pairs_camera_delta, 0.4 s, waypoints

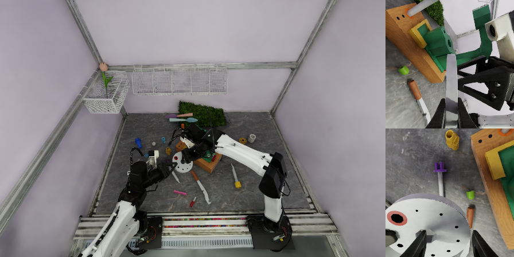R -24 150 797, -42 48 77, 79 -23 57, 53. L -90 179 766, 74 -31 60, 41 -50 -76, 12. Camera 888, 0 -63 -78

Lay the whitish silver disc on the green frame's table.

R: position x=+0 y=+2 z=+1 rotation rx=-0.3 ry=+0.3 rz=-0.3 grip=-1 | L: position x=+0 y=-2 z=-1 rotation rx=+0.3 ry=+0.0 rz=-0.1 grip=-12
